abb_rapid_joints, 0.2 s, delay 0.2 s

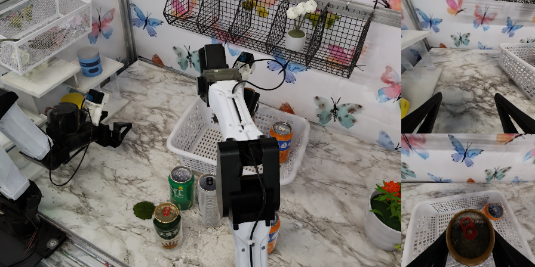R joints 39 125 120 -47 32 29, 487 -29 206, 74 -8 -67, -5 -100 7, 66. L joints 3 83 11 57 7 0, 352 303 100, 96 -7 -26, -7 -100 4, 93. Camera -229 -328 823, 62 37 -69, 51 -86 0
T_ROB_R: MoveAbsJ [39.1,125.0,120.2,-47.0,32.4,28.5], vmax, fine, tool0;
T_ROB_R: g_MoveTo 65.6;
T_ROB_L: MoveAbsJ [3.3,83.4,10.7,57.2,7.3,-0.3], vmax, fine, tool0;
T_ROB_L: g_MoveTo 93.2;

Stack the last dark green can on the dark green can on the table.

T_ROB_R: MoveAbsJ [42.5,112.3,114.4,-46.5,33.6,27.7], vmax, fine, tool0;
T_ROB_R: g_MoveTo 51.4;
